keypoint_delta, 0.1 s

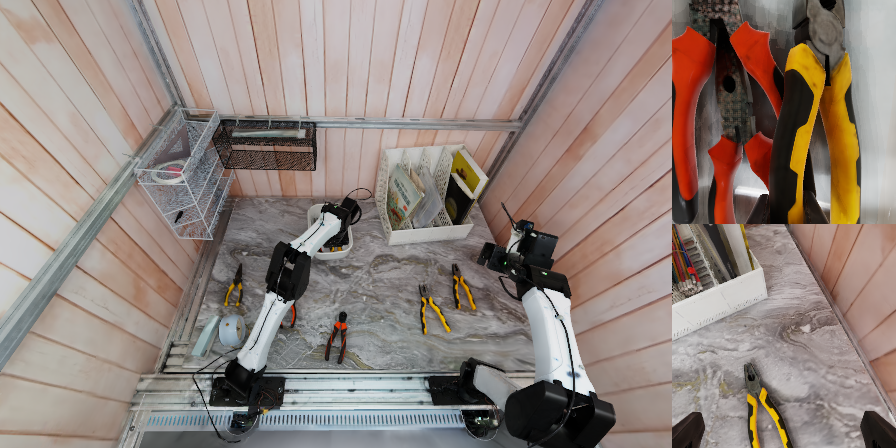R 487 667 427, 27 68 68, 93 0 -37, 89. L -9 858 602, -16 95 28, 98 12 15, 15. Camera 892, 1 78 63, 100 -1 0

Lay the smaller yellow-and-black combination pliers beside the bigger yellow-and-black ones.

R500500500496500502504500499 L484459492514494514544503518
